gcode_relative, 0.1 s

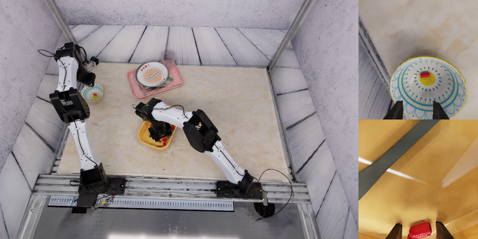R 240 48 17, -12 -14 -98, 46 -89 7, 35. L 503 454 108, 19 6 -98, -37 -92 -13, 30. Camera -165 -37 951, 48 1 -87, 3 -100 1

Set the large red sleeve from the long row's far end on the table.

T1 G91 G1 X-0.6 Y0.2 Z-1.7 A-0.4 B-0.2 C0.3 S33.6
T2 G91 G1 X0.0 Y0.0 Z0.0 A0.0 B0.0 C0.0 S31.0
